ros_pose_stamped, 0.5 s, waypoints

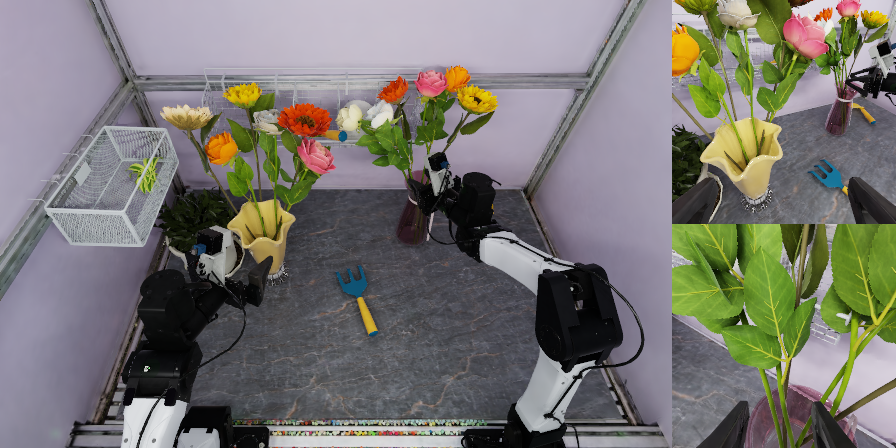R 541 -139 251, 88 46 -14, 48 -86 17, 47. L 260 233 325, 91 -40 -15, -40 -92 1, 88. Camera -139 64 889, 64 0 -77, 0 -100 0
right_pose: {position: {x: 0.5411, y: -0.1389, z: 0.2513}, orientation: {x: -0.715, y: -0.244, z: -0.647, w: 0.102}}
right_gripper: {position: 0.0472}
left_pose: {position: {x: 0.2600, y: 0.2327, z: 0.3248}, orientation: {x: 0.743, y: -0.153, z: 0.637, w: 0.136}}
left_gripper: {position: 0.0885}

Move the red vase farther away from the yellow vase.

right_pose: {position: {x: 0.4666, y: -0.1824, z: 0.2761}, orientation: {x: -0.694, y: -0.233, z: -0.674, w: 0.095}}
right_gripper: {position: 0.0475}
left_pose: {position: {x: 0.2600, y: 0.2327, z: 0.3247}, orientation: {x: 0.743, y: -0.153, z: 0.637, w: 0.136}}
left_gripper: {position: 0.0887}
